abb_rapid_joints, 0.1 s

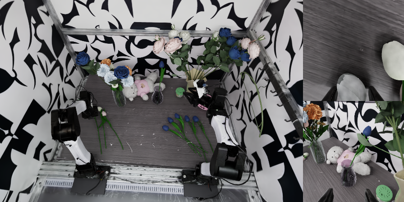R joints -7 79 55 5 -54 -15, 396 -218 288, 67 72 -20, 73 -68 0, 38. L joints 13 106 62 -29 -4 -5, 365 395 19, 24 11 -96, 32 -95 -3, 38. Camera -164 -40 997, 56 3 -83, 5 -100 0
T_ROB_R: MoveAbsJ [-7.4,79.2,55.3,5.4,-53.5,-14.7], vmax, fine, tool0;
T_ROB_R: g_MoveTo 38.2;
T_ROB_L: MoveAbsJ [13.3,105.9,62.4,-29.0,-3.8,-5.2], vmax, fine, tool0;
T_ROB_L: g_MoveTo 37.5;

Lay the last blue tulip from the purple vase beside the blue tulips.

T_ROB_R: MoveAbsJ [6.1,84.8,55.7,17.7,-28.9,-11.0], vmax, fine, tool0;
T_ROB_R: g_MoveTo 39.2;
T_ROB_L: MoveAbsJ [14.4,96.5,63.2,-36.1,1.0,-3.1], vmax, fine, tool0;
T_ROB_L: g_MoveTo 37.8;
